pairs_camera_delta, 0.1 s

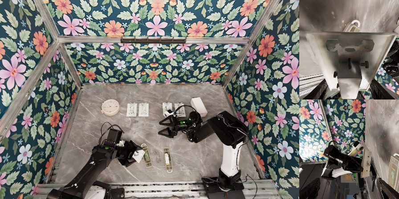R 62 158 855, -99 11 -12, -1 69 72, 91. L -64 288 818, 68 31 66, 46 -89 -5, 66. Camera 923, 2 -61 -79

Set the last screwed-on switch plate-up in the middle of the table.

R: position x=+0 y=+0 z=+3 rotation rx=-0.2 ry=+0.0 rz=-0.2 grip=+1 | L: position x=+39 y=-39 z=-3 rotation rx=+11.9 ry=+11.7 rz=-5.1 grip=-41
